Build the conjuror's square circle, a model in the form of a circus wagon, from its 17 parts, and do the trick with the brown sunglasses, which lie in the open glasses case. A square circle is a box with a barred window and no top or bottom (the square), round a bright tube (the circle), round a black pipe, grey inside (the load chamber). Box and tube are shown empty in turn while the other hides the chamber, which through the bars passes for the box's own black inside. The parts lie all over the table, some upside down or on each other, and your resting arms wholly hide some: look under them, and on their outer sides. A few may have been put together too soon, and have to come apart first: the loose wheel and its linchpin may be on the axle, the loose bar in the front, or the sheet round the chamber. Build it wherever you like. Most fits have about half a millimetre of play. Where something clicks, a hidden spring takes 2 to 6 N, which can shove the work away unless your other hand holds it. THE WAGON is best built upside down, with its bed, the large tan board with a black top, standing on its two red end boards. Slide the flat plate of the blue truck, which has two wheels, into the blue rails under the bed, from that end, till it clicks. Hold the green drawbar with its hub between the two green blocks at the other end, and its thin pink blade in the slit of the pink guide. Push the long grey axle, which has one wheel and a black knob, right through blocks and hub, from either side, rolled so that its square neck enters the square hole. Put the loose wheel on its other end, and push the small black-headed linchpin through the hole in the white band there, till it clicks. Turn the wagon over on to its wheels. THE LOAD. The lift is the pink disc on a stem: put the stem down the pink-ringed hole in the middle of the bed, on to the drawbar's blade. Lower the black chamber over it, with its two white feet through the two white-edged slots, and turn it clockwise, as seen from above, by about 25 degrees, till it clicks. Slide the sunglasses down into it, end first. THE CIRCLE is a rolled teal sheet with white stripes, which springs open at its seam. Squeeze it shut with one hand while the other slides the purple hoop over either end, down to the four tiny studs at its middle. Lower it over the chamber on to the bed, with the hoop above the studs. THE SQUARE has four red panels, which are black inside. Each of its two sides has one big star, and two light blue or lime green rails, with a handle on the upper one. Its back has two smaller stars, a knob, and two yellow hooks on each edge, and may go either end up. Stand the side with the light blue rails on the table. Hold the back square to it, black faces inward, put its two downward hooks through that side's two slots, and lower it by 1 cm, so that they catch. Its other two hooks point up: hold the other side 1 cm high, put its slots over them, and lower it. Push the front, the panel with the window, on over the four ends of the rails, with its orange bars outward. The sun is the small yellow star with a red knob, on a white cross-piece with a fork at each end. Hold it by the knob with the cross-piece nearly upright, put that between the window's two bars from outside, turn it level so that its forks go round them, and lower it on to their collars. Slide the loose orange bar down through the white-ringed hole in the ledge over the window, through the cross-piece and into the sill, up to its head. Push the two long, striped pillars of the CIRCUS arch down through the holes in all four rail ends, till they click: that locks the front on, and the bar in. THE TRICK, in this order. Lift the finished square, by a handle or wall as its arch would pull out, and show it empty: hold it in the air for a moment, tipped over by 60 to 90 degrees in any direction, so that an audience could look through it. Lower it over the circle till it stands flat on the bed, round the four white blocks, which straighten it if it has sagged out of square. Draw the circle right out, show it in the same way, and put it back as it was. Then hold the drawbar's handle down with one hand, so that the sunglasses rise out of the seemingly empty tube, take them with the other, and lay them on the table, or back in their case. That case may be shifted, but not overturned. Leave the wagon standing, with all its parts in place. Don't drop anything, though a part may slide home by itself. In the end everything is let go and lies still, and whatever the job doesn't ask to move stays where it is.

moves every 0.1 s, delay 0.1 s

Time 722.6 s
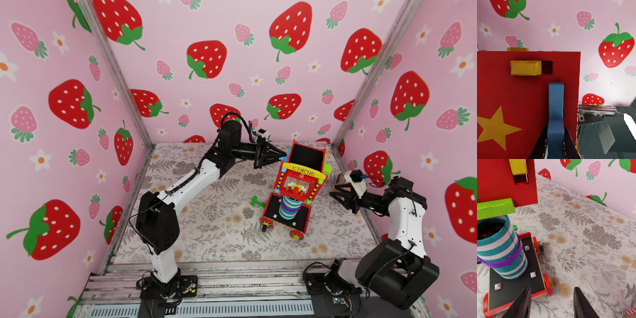C548 R598656356436544562569498572041 L546617362599504487504400502012

L504504493502503496490
L504503493502503497490
L504499493502503497490
L503495493502503497490
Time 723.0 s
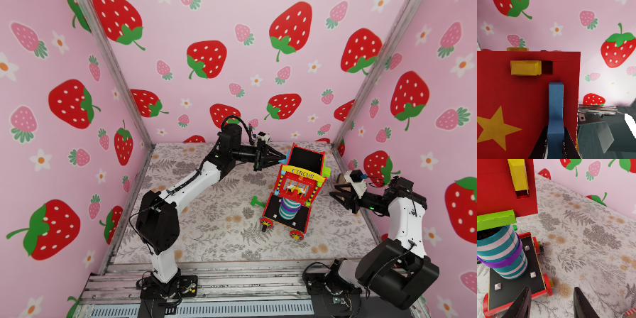C548 R598656356436544562569498572041 L546619362599503486504400503012

L503495493502503497490
L503496493502503497490
L503496493502503497490
L503497494502502497490
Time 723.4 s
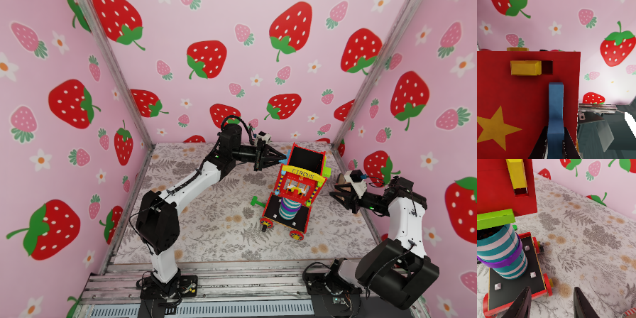C548 R598656356436544562569498572041 L546619361599503485503400502012

L502498497
hold
hold
hold
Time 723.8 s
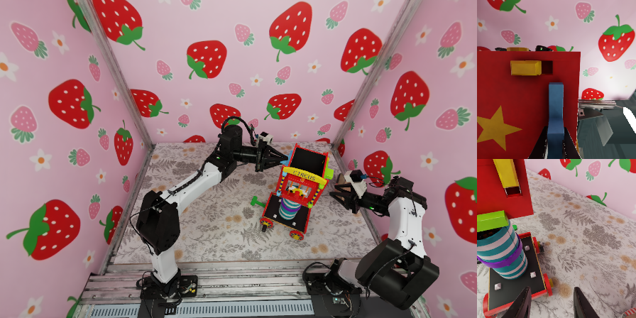C548 R598656356436544562569498572041 L547618360599501483501400500012

L500501502
L500501502
L500502502
L500502502
L500502502
hold
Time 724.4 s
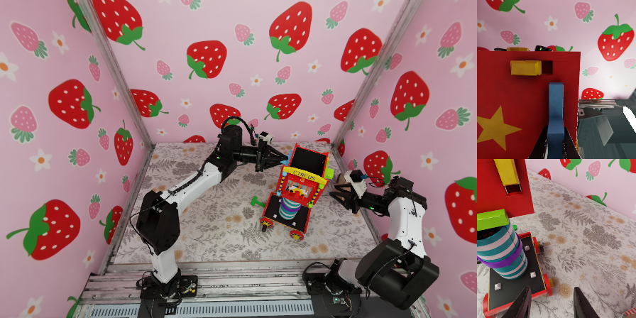C548 R598656356436544562569498572041 L547618360599500483500400500012

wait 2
L500505501
L501509501
L501508501
L501507500
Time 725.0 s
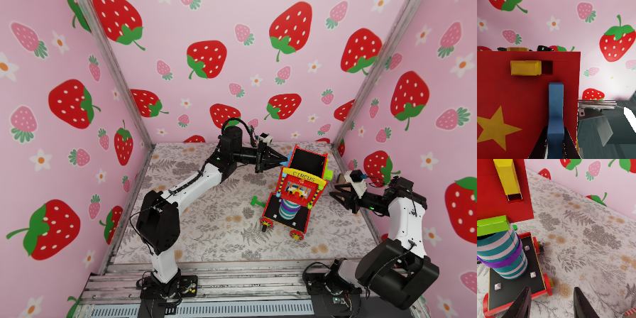C548 R598656356436544562569498572041 L547620360599501483501400501012

L500505500
L500506500
L500506499
L500504499
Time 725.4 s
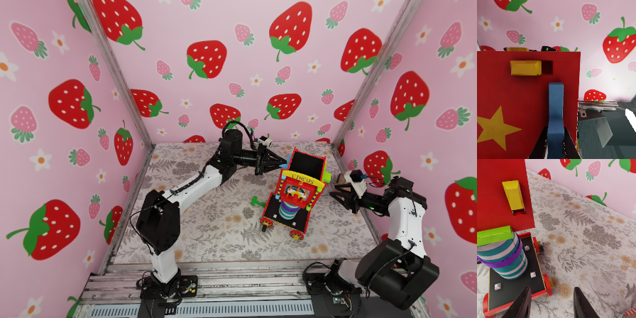C548 R598656356436544562569498572041 L547623360599501483502400502012

L500504499
hold
hold
L501496499
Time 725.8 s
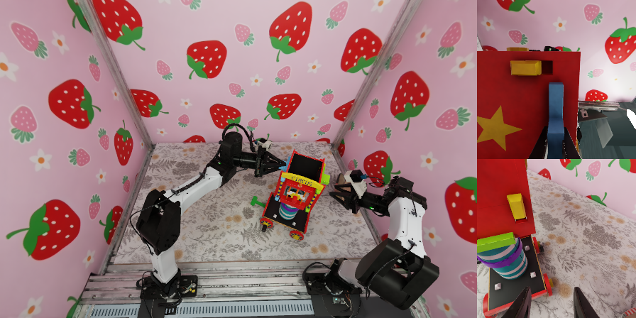C548 R598656356436544562569498572041 L547626360599502484502400502012

L501496499
L501497499
L501498499
hold
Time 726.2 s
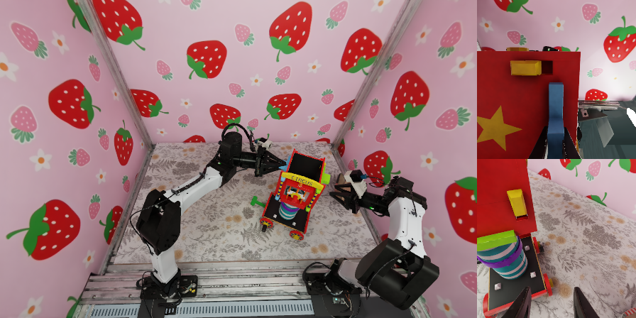C548 R598656356436544562569498572041 L547625360599501484501400501012

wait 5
L500506501
L500511501
L500515501
L500515501
